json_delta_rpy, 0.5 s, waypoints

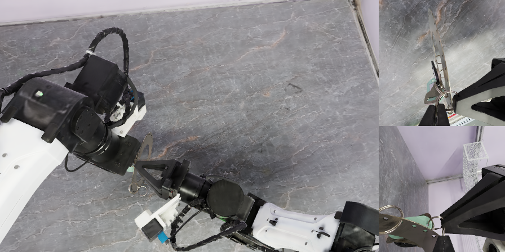R 250 87 165, 50 87 -1, 18 -10 98, 2. L 263 118 178, -9 -17 -98, -49 -85 19, 2. Camera 127 3 741, 33 -3 -94, -11 -99 0

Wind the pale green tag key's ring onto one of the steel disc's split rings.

{"right": {"position": {"x": 0.1, "y": 1.4, "z": -3.3}, "rotation": {"roll": 0.1, "pitch": -0.1, "yaw": -0.1}, "grip": 0.00}, "left": {"position": {"x": 0.5, "y": -0.7, "z": 0.8}, "rotation": {"roll": -0.1, "pitch": 0.0, "yaw": 0.2}, "grip": 0.00}}
